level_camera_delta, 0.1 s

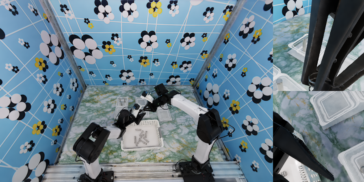R 69 705 449, -71 71 1, 34 34 88, 15. L 54 735 437, 77 22 60, 63 -11 -77, 35. Camera 878, 1 75 66, 100 -1 0

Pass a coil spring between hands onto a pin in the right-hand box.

R503501502501501498485 L485499485499501501499
